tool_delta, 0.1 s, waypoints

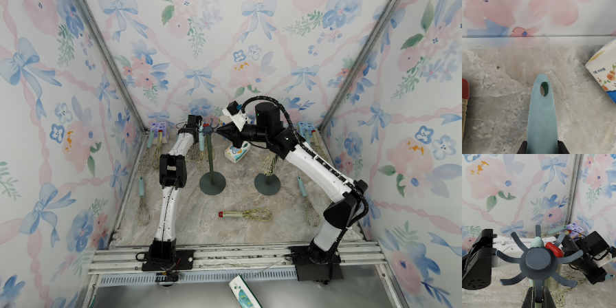R -24 505 483, -91 26 32, 34 4 94, 6. L -133 868 775, 28 75 60, 96 -27 -11, 24. Camera 913, 2 80 60, 100 -3 0

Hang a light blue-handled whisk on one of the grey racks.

R500501500500500500494 L533511438498504504476
